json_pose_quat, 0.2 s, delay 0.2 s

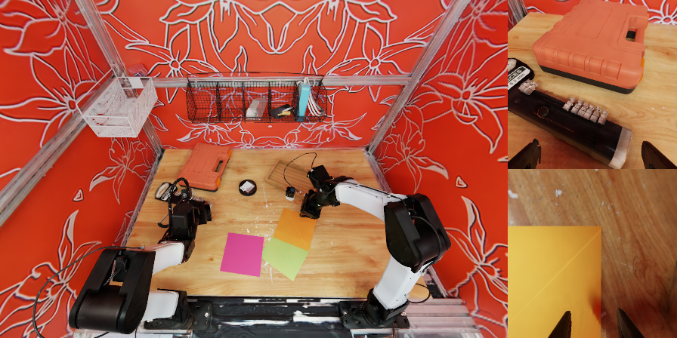R 345 -136 41, 14 30 -94, 92 -40 1, 37. L 354 302 76, 88 10 -47, 12 -99 2, 87. Camera -60 63 790, 65 0 -76, 0 -100 -1
{"right": {"position": [0.345, -0.136, 0.041], "rotation": [0.086, -0.824, -0.541, -0.144], "gripper": 0.037}, "left": {"position": [0.354, 0.302, 0.076], "rotation": [0.023, -0.855, -0.057, -0.515], "gripper": 0.087}}

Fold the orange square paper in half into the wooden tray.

{"right": {"position": [0.342, -0.132, 0.040], "rotation": [0.099, -0.821, -0.547, -0.134], "gripper": 0.036}}
